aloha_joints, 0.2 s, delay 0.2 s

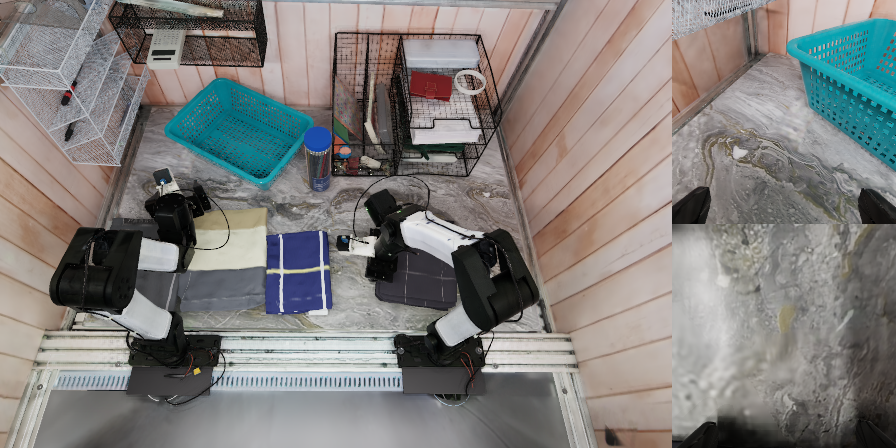R joints 28 88 45 -40 -9 -54, 214 -160 19, 3 20 -98, 99 -14 0, 80. L joints -4 90 20 52 -23 -8, 381 343 94, 90 33 -30, 35 -94 1, 87. Camera -169 -47 950, 47 -1 -88, 0 -100 2
[-0.062, 1.575, 0.344, 0.915, -0.396, -0.143, 1.00, 0.488, 1.531, 0.781, -0.696, -0.161, -0.946, 0.92]

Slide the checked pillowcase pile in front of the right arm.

[-0.062, 1.575, 0.344, 0.915, -0.396, -0.143, 1.00, 0.095, 1.542, 0.802, -0.814, -0.200, -1.500, 0.92]
